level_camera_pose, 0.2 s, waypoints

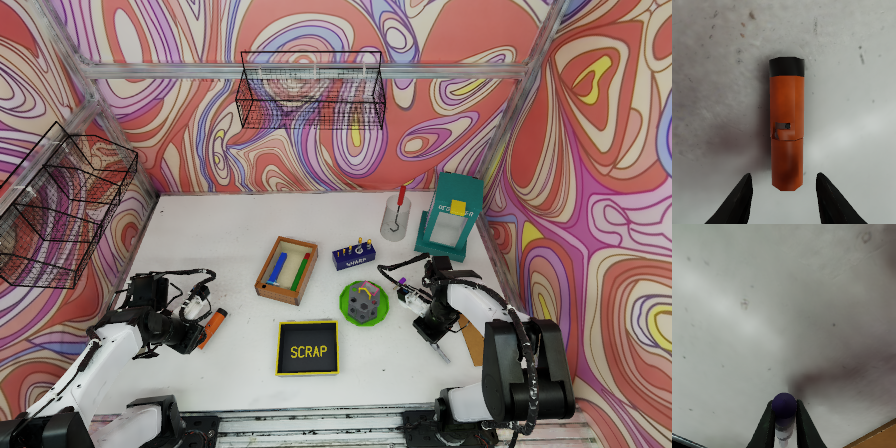R 237 841 330, -3 100 -4, 77 5 64, 16. L -347 815 323, 16 94 31, 90 0 -45, 43. Camera 874, 0 77 64, 100 0 0
R559710333497600496577505564016 L413704331516594531590500455043

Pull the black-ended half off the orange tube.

R557711339496600506576500565013 L413704331516594530590499455044
